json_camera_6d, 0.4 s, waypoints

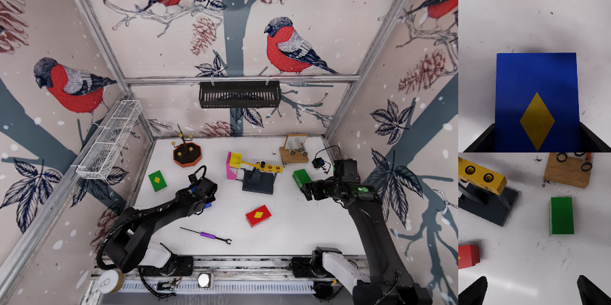R 345 141 760, -13 10 99, 97 -21 14, 89. L -138 213 910, -10 8 99, 93 -34 13, 76. Camera 899, -2 -64 -77
{"right": {"position": [0.345, 0.141, 0.760], "rotation": [-0.223, -0.972, 0.069, 0.967, -0.211, 0.144], "gripper": 0.089}, "left": {"position": [-0.138, 0.213, 0.910], "rotation": [-0.351, -0.935, 0.042, 0.931, -0.344, 0.125], "gripper": 0.076}}

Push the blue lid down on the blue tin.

{"right": {"position": [0.345, 0.141, 0.760], "rotation": [-0.224, -0.972, 0.068, 0.967, -0.212, 0.144], "gripper": 0.090}, "left": {"position": [-0.137, 0.216, 0.915], "rotation": [-0.335, -0.939, 0.077, 0.934, -0.321, 0.155], "gripper": 0.066}}
